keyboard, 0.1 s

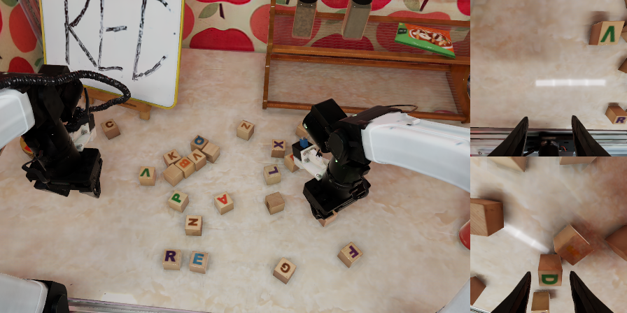R 183 671 365, -1 100 4, 85 -1 52, 50. L -275 608 362, 0 100 0, 100 0 -7, 50. Camera 712, 1 81 59, 100 -1 0

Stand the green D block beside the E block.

R> f1 L> x1
